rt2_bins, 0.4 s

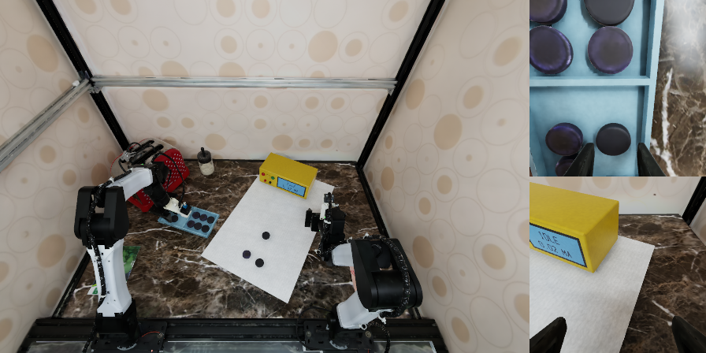R 389 -310 88, 90 -8 -42, -7 -100 4, 94. L 402 286 31, -6 -13 -99, -95 32 1, 37. Camera -115 -70 845, 67 -2 -74, -1 -100 2

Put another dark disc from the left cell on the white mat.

0 128 128 128 128 128 128 0 128 128 129 128 128 128 155
